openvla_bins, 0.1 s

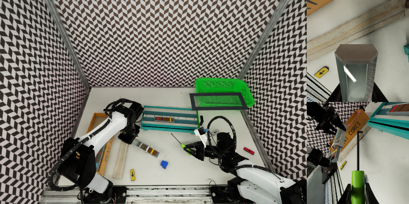R 169 234 785, -92 -2 40, 40 -9 91, 17. L -118 197 815, -3 61 79, 50 -68 54, 37. Camera 883, 1 -63 -77

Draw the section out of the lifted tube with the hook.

132 129 132 137 131 123 5 128 128 128 128 128 128 68
